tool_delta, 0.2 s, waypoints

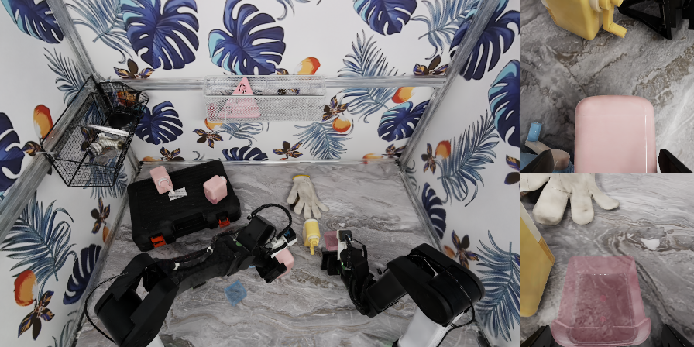R 253 860 439, -6 50 86, 100 0 7, 82. L 47 802 376, 50 82 28, 48 0 -87, 78. Camera 872, 0 74 67, 100 0 0

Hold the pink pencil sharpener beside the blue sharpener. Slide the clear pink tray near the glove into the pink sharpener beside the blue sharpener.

R510497505501504499499 L494503507501499499501
